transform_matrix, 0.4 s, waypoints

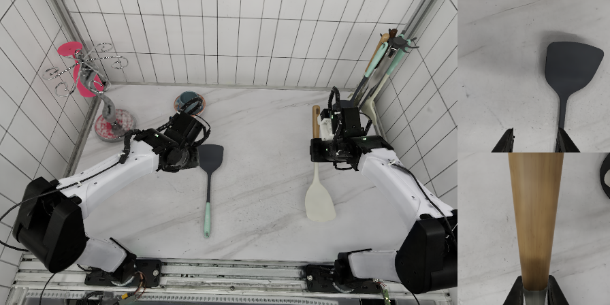R 340 -242 146, 52 12 -84, 9 -99 -8, 17. L 302 155 132, 45 -3 -89, 15 -98 11, 35. Camera -126 30 850, 54 -1 -84, 2 -100 2
right matrix: 0.848 0.091 0.523 0.340 0.034 -0.992 0.118 -0.242 0.530 -0.082 -0.844 0.146; gripper: 0.017
left matrix: 0.882 0.150 0.448 0.302 0.183 -0.983 -0.032 0.155 0.435 0.110 -0.894 0.132; gripper: 0.035

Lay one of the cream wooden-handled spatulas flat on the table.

right matrix: 0.992 0.008 0.122 0.318 0.006 -1.000 0.016 -0.166 0.122 -0.015 -0.992 0.069; gripper: 0.000
left matrix: 0.881 0.150 0.448 0.302 0.183 -0.983 -0.031 0.155 0.435 0.110 -0.894 0.132; gripper: 0.036
